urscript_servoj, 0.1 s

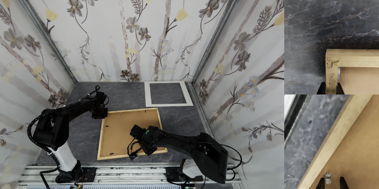R joints 58 86 50 -50 0 -69, 133 -93 38, 3 3 -100, 81 59 4, 17. L joints -14 108 71 -47 -2 -20, 355 226 28, 13 2 -99, 10 -100 -1, 13. Camera -60 -60 803, 64 -1 -77, -1 -100 1
servoj([1.0040, 1.5093, 0.8688, -0.8773, 0.0063, -1.2005]) # right
rq_move(208) # right
servoj([-0.2416, 1.8769, 1.2342, -0.8129, -0.0317, -0.3551]) # left
rq_move(219) # left

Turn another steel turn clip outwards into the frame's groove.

servoj([0.9953, 1.5463, 0.8780, -0.8778, 0.0054, -1.2100]) # right
rq_move(211) # right
rq_move(255) # left
